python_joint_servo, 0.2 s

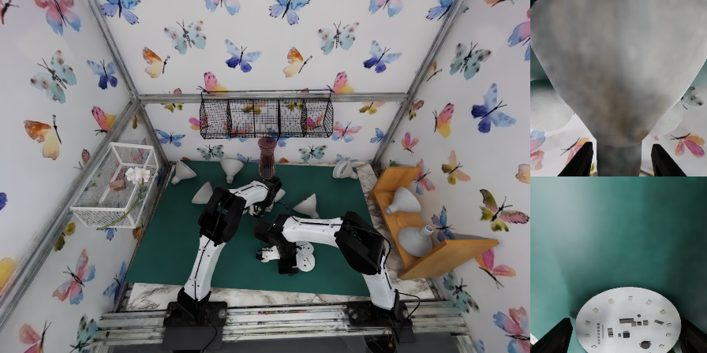R joints 61 122 84 -65 5 -28, 179 -21 22, -3 -22 -97, 100 -2 -2, 92. L joints -32 130 95 -52 -59 94, 447 205 90, 49 71 -50, -82 57 1, 52. Camera -149 81 885, 66 0 -75, 0 -100 1
right.servo_j([1.061, 2.121, 1.464, -1.134, 0.095, -0.496])
right.gripper.move(0.092)
left.servo_j([-0.552, 2.260, 1.653, -0.913, -1.025, 1.644])
left.gripper.move(0.052)

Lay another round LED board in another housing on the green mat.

right.servo_j([1.059, 2.101, 1.462, -1.123, 0.090, -0.506])
left.servo_j([-0.549, 2.261, 1.642, -0.876, -1.023, 1.666])
